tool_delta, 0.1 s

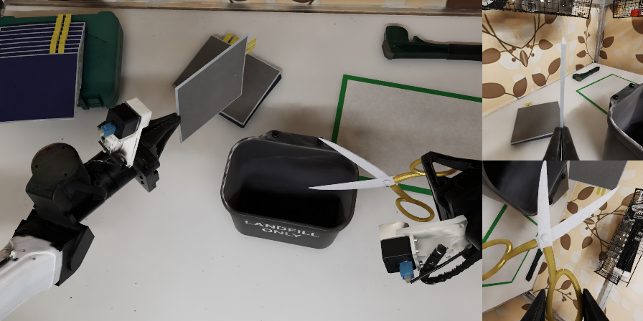R 205 609 240, -33 51 79, -35 -85 40, 35. L -128 698 357, 71 9 70, 70 5 -72, 2. Camera 908, -4 92 39, 100 4 0

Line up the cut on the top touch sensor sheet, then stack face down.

R501500500500500500465 L495465535508503432498
